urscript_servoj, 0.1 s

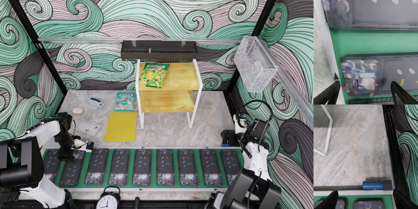R joints -32 75 46 -24 -22 -25, 314 -433 142, 69 1 -72, 0 -100 -1, 90. L joints 11 95 57 -57 0 98, 251 347 54, -7 0 -100, -100 -2 7, 77. Camera -130 -60 887, 65 -1 -76, 0 -100 1
servoj([-0.5662, 1.3024, 0.8039, -0.4172, -0.3824, -0.4352]) # right
rq_move(7) # right
servoj([0.1843, 1.6501, 1.0028, -1.0004, -0.0032, 1.7176]) # left
rq_move(41) # left

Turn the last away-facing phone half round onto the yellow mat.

rq_move(8) # right
servoj([0.1868, 1.6496, 0.9902, -0.9693, -0.0076, 1.6959]) # left
rq_move(38) # left
